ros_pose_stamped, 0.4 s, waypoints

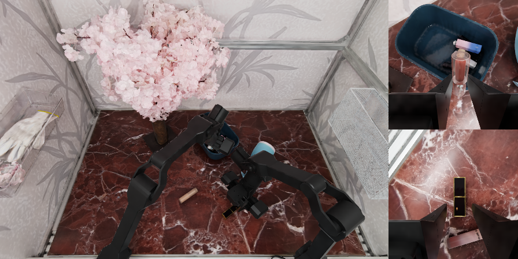R 212 -109 50, -23 26 -94, 80 59 -3, 40. L 456 -25 120, 45 -20 -87, -51 -86 -7, 18. Camera -113 56 874, 64 -1 -77, 0 -100 1
right_pose: {position: {x: 0.2119, y: -0.1086, z: 0.0496}, orientation: {x: -0.445, y: -0.878, z: -0.066, w: 0.165}}
right_gripper: {position: 0.0402}
left_pose: {position: {x: 0.4558, y: -0.0248, z: 0.1198}, orientation: {x: 0.930, y: -0.263, z: 0.253, w: 0.035}}
left_gripper: {position: 0.0181}

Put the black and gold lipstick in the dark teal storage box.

right_pose: {position: {x: 0.2116, y: -0.1085, z: 0.0494}, orientation: {x: -0.445, y: -0.878, z: -0.066, w: 0.164}}
right_gripper: {position: 0.0401}
left_pose: {position: {x: 0.4628, y: -0.0578, z: 0.1338}, orientation: {x: 0.923, y: -0.249, z: 0.285, w: 0.075}}
left_gripper: {position: 0.0116}
